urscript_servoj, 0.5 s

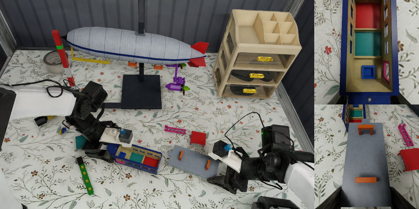R joints -10 48 18 -43 -45 -71, 154 -207 56, 29 67 -68, 93 -37 3, 66. L joints -27 102 56 -39 30 80, 235 91 19, -16 -48 -86, -95 31 0, 58. Camera -122 2 696, 63 -6 -78, -4 -100 5
servoj([-0.1687, 0.8381, 0.3064, -0.7554, -0.7788, -1.2359]) # right
rq_move(63) # right
servoj([-0.4738, 1.7788, 0.9703, -0.6732, 0.5161, 1.3916]) # left
rq_move(87) # left

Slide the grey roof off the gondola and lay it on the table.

servoj([-0.3924, 1.0269, 0.4155, -0.7013, -0.7793, -1.2585]) # right
rq_move(96) # right
servoj([-0.4659, 1.7697, 0.9804, -0.6961, 0.5199, 1.4048]) # left
rq_move(86) # left
